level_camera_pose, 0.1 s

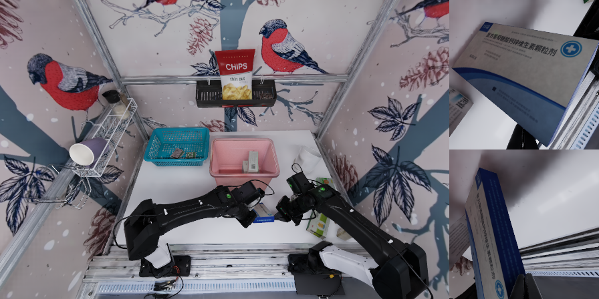R 211 759 277, -50 87 -2, 63 35 -69, 0. L 98 757 272, 42 91 6, 60 -23 -77, 0. Camera 886, 0 76 65, 100 0 0
R553690319450587498563535431000 L525689318542591506560477423000

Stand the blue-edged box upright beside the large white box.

R550685319445583508562546436000 L527684316548587489556460427000
